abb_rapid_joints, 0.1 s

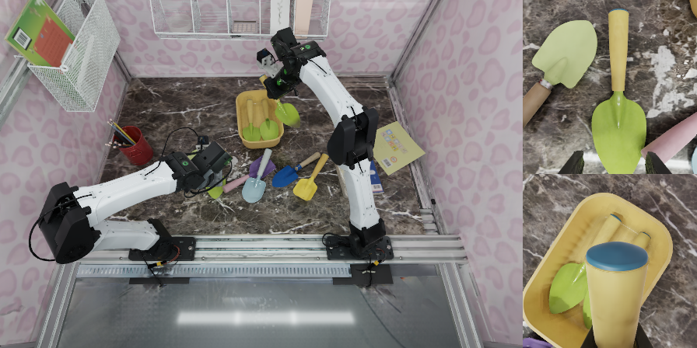R joints 26 131 137 -69 -7 -10, 475 -43 184, 33 31 -89, 63 -78 -4, 22. L joints -49 68 44 -47 -24 -47, 213 162 100, 49 3 -87, 4 -100 -1, 43. Camera -185 -8 877, 46 0 -89, 0 -100 -1
T_ROB_R: MoveAbsJ [26.3,130.9,136.8,-69.0,-7.4,-10.3], vmax, fine, tool0;
T_ROB_R: g_MoveTo 21.7;
T_ROB_L: MoveAbsJ [-49.3,67.9,44.2,-46.6,-23.9,-47.1], vmax, fine, tool0;
T_ROB_L: g_MoveTo 43.5;

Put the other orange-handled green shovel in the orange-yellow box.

T_ROB_R: MoveAbsJ [27.9,135.3,137.2,-60.7,-1.1,6.2], vmax, fine, tool0;
T_ROB_R: g_MoveTo 0.0;
T_ROB_L: g_MoveTo 44.2;
